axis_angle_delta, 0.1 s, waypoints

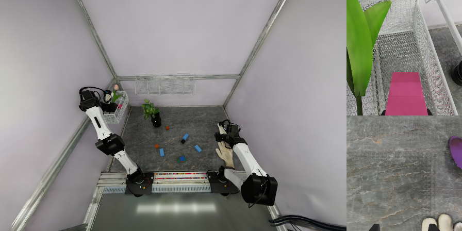R 287 -319 140, 62 6 -78, 9 -100 0, 47. L 433 494 343, 71 -16 -68, -20 -98 2, 31. Camera -117 55 900, 63 0 -78, -1 -100 0

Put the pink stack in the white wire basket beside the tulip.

right position: 0.0 0.0 0.0; rotation: 0.04 0.03 1.00 0.9; gripper: 4.8
left position: 0.0 0.0 -0.1; rotation: -0.11 -0.72 0.68 0.7; gripper: 2.0
